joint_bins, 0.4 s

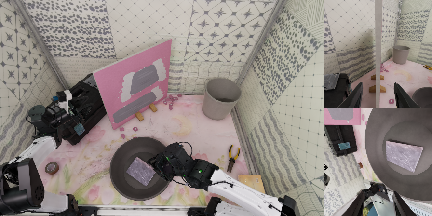R joints 55 58 45 -29 -7 87, 162 -39 182, 32 67 -67, -36 -56 -74, 46. L joints 15 84 48 44 65 -6, 399 259 304, 65 -76 7, -76 -65 0, 52. Camera -104 -54 903, 62 -2 -78, 0 -100 3

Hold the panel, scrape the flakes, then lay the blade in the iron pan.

done
